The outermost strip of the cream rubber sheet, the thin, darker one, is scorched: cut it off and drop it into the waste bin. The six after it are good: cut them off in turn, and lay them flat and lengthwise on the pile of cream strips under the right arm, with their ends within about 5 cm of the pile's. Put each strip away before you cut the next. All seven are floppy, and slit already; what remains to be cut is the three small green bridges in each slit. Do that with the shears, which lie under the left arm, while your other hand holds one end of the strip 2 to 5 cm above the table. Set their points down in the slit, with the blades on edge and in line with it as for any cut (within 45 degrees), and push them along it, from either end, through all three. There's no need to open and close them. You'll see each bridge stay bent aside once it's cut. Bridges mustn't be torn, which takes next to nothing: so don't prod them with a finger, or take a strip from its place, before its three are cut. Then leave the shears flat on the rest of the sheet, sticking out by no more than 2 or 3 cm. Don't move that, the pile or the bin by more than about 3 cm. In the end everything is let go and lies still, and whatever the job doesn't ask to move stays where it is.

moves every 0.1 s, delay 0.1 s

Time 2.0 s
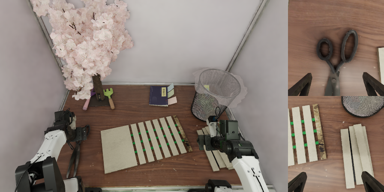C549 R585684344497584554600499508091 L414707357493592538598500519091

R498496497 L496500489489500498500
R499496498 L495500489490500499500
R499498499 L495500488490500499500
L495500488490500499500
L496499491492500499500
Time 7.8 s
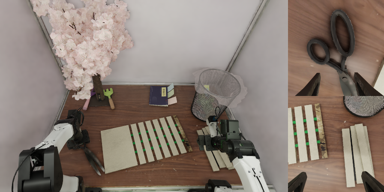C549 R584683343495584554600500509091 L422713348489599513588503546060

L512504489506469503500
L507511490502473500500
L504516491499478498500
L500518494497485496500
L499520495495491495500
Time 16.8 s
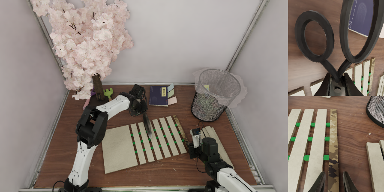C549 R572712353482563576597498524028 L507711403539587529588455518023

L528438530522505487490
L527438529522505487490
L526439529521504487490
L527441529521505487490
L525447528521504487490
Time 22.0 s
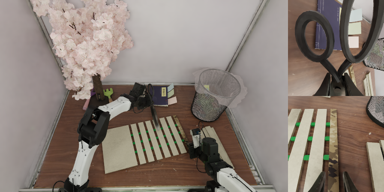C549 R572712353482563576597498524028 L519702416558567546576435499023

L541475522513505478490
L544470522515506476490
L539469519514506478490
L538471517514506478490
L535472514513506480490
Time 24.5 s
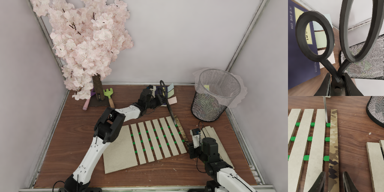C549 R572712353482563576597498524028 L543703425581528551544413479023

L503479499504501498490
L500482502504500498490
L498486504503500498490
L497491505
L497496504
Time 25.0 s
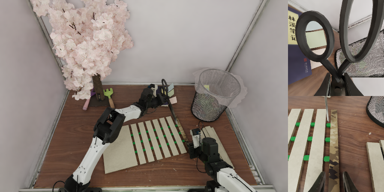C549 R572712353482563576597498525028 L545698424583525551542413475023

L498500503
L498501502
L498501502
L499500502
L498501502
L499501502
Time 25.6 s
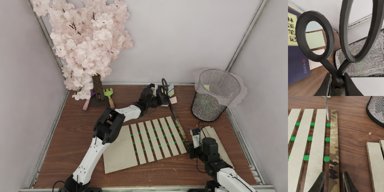C549 R572712353482563576597498525028 L545698424583524550541413474023

hold
hold
hold
hold
hold
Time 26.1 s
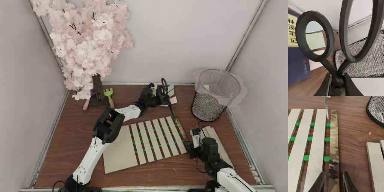C549 R572712353482563576597498525028 L545697425583524551541413474023

L501503500
L500504500
L500504499
L500505499
L500505499
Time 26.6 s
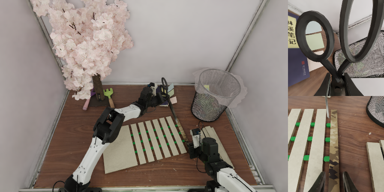C549 R572712353482563576597498525028 L545697425583524551541413474023

R501503499499500500500 L499505500500499502490
R501505498498500499500 L499505501
R501511496495500499500 L497505503504498504490
R501515494493500499500 L496504505506497505490
R502513495494500499500 L496504506506497505490
R501511495495500499500 L495504507506496505490
R501510496496500499500 L494504507506495505490
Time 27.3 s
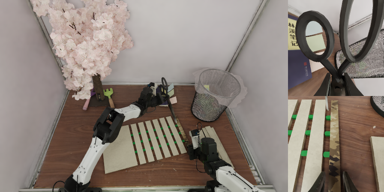C549 R572716351482568571597499525028 L544697426582524552544415470023

R502511496495500499500 L494504508506495506490
R502510496495500499500 L494504508505495505490
R501508497497500499500 L493504508505494505490
R501506497497500499500 L492504510505493505490
R501505498 L493504509505493505490
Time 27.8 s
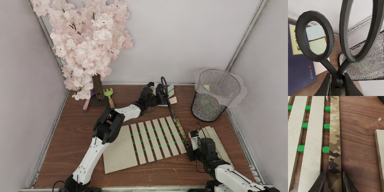C549 R572719350483572567597500525028 L543697428578525557549419467023

R501504498 L494503507504495504490
R501503499 L496503505503496503490
L497503503502497502490
L498503503
L498503503
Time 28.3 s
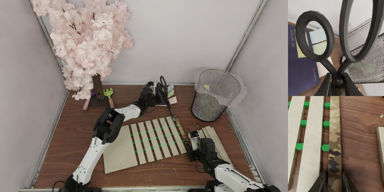C549 R572720350483573566597500525028 L542698429576525559552421467023

L498503502
L498503502
L499503502
L499502501
L499503500
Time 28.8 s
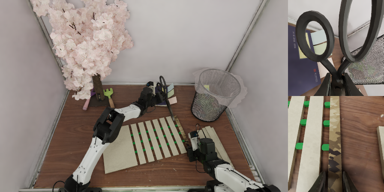C549 R572720350483573566597500525028 L541698430575525561553422467023

L499503500
L500503500
L500503500
L500503500
R501500500500500500471 L500503500
R501499500500500500471 L500503499
R500500500500500500479 L500503499
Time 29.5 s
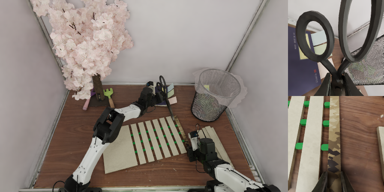C549 R573720350483573566597499525021 L541697430575525561553422467023

R500500500500500500480 L500503500
R500500500500500500480 L499503500
R499500500 L500503499
R499500500 L500503499
R499500500 L500503499
R500500500 L499503500
L500503500
L500503499
L500503499
L500503500
L500503500
L500503500
L500503499
L500503499
L500503500
R500497500496500499490 L499503500
R500495500493500499490 L500503499
R500489501486500497490 L501503496
R499483503481500495490 L502502493
R499481503480500495490 L503502489
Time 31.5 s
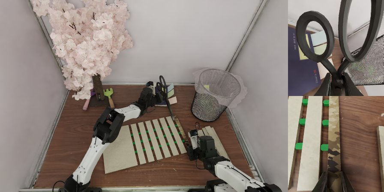C549 R572717351485579559597500525021 L541697430575524562553422466023

R500485499481500495490 L504502484
R501495491485500496490 L507502479497501502490
R501501488489500497490 L510502475497502503490
R501502490493500498490 L513503472497503503490
R500499495496500499490 L515503470496504503490
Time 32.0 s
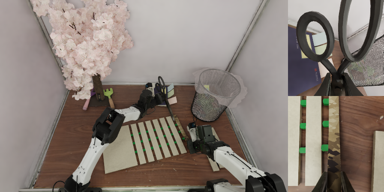C549 R572714352488587547597500525021 L540697427572522565553422467023

R499497499 L517503468496505503490
R499496500 L516503468496505503490
R499496501 L515503468497505503490
R499497502 L514502469497504503490
R499498501 L513502470497504503490
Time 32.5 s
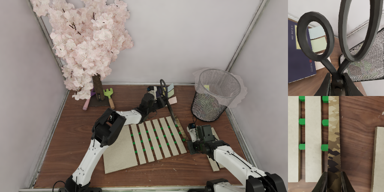C549 R573714351489589545597500525021 L542697420572522565553422467023

R499498502 L514503469496505502490
R499497503 L516504466495506502490
R499497504 L518505464495506502490
R499497504 L519504463495507502490
R499498503 L520504462495507502490
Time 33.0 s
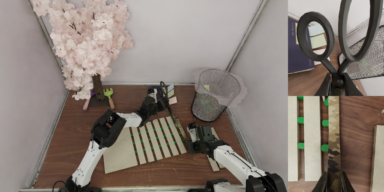C549 R573714351490589544597499524021 L543697415571522567554422467023

R499499502 L519504464496507502490
L515503467496505503490
L512502470497504503490
L510502471497503503490
L513502468496505502490
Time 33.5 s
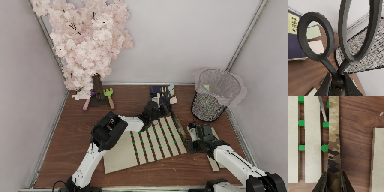C549 R573713351489588546597499524021 L546697408571522567554423467023

L516503465495506502490
L519503462495507502490
L520503460495508502490
L522502459494508502490
L522502458494509501490
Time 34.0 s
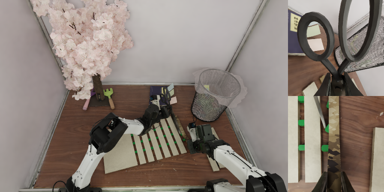C549 R573713351490588545597499524021 L547696402570522568555423467023

L519502466495508501490
L512500473496506501490
R501502498 L506498480497504502490
R501501498 L506498479496503502490
R501501498 L507498480496504502490
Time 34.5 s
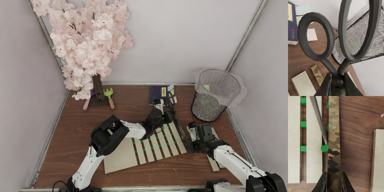C549 R572713352488588546597500525021 L550697395572522565554423467023

R501501498 L509498479496505502490
R501501498 L510497476496505501490
R501501498 L511497474496506501490
R501501499 L512497473496506501490
L512497475496507501490
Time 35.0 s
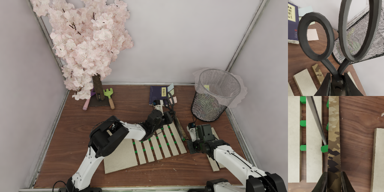C549 R572713351488588545597500525021 L550696394571523567555423467023

L512498477496507501490
L512498478495507500490
L512498479495507500490
L512498479495507500490
L512498479495507500490
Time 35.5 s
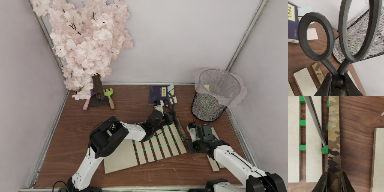C549 R572713351489588545597500525021 L550696393571523567556424467023

L511498481496506500490
L508497487497505500490
L502496497
L494493509
L491492514502495498490
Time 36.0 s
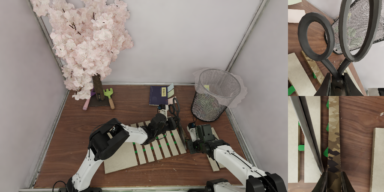C549 R572713351489588546597499524021 L556698383577528557553422466023

L491491515502495498490
L492491514503495498490
L494491511503496498490
L497491507503497498490
L500492503502499498490
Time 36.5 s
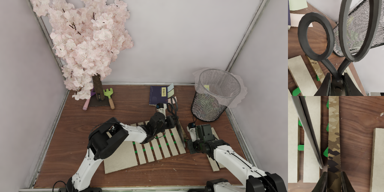C549 R572713351489588546597499524021 L553698387575528560555422468023

L502492500
L503493499
L503493499
L502493502
L501494505
L498494511
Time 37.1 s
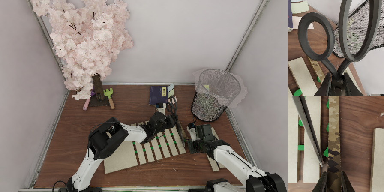C549 R572713351489588546597499524021 L553698387574528561555423468023

L497494518
L496494523
L497496526
L500501524
L502510520499503502490
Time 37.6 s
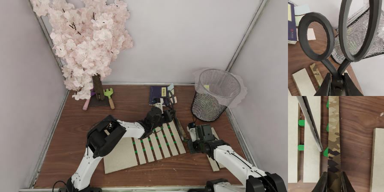C549 R572713351489588546597499524021 L549691397574522564552422467023

L508519510497504503490
L511529503495504505490
L515534495494504505490
L516536491494504505490
L515536487494503505490
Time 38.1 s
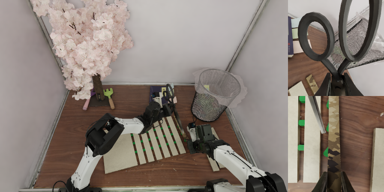C549 R572713351489588546597499524021 L549686400574518565551422464023

L517534483495503505490
L517534480495503504490
L516534480494503504490
L512534482494502505490
L508533484494501504490
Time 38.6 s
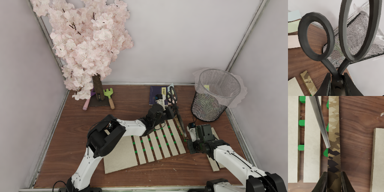C549 R572713351489588546597499525021 L554687395576519562550422463023

L506531486494500504490
L505529486494500504490
L505525486495500503490
L506523485495501503490
L505521486495501503490
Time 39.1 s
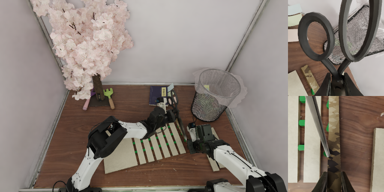C549 R572713351489589545597499525021 L554691392575522563552422465023

L505519488496501503490
R500498502 L505518489496502502490
R500498502 L505517489496502502490
R500498502 L505517489496502502490
R500498502 L505517489496502503490
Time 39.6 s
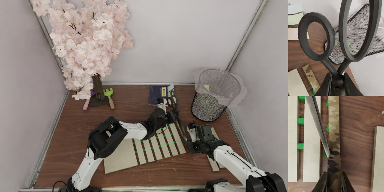C549 R572714351489589545597499525021 L554691392574522564553422466023

R500498502 L505517490496502503490
R500498503 L505515491497502503490
R499497504 L504515493497502503490
R499497505 L502515495497502503490
R499496505 L501514496497502503490
